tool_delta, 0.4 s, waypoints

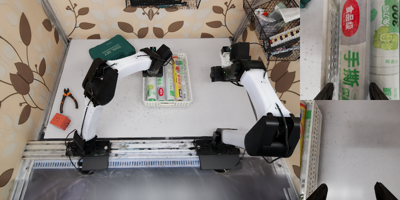R 327 659 496, -1 86 52, 100 0 2, 70. L 10 746 581, -4 89 46, 100 4 0, 54. Camera 839, 0 88 48, 100 0 0

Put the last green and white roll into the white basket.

R500500500500500500500 L498501495496499500499
